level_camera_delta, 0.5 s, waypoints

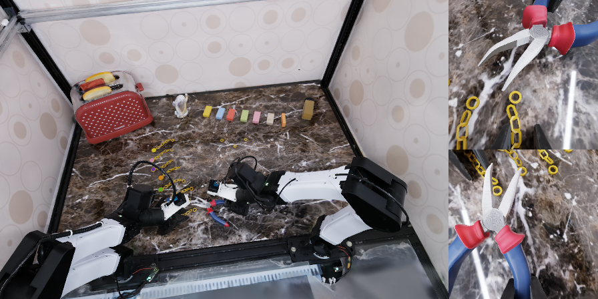R -12 818 348, -56 82 14, 21 -3 98, 13. L -158 845 316, 71 64 30, 39 -1 -92, 22. Camera 859, -2 82 57, 100 2 0

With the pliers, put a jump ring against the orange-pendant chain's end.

R521484572502525502487 L501479512512498497501
